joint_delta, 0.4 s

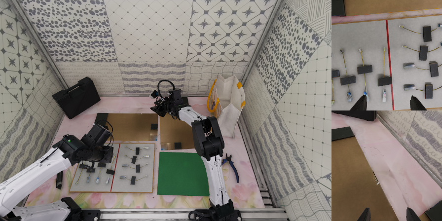R joints 20 133 101 -2 -34 -28, 553 -14 118, 46 75 -47, 87 -48 10, 42. L joints -36 67 58 -60 -12 -28, 225 186 168, 38 -4 -92, -10 -100 0, 50. Camera -116 -79 896, 63 0 -77, 0 -100 0

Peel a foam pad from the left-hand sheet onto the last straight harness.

R500505502491502499499 L499507515483503502499
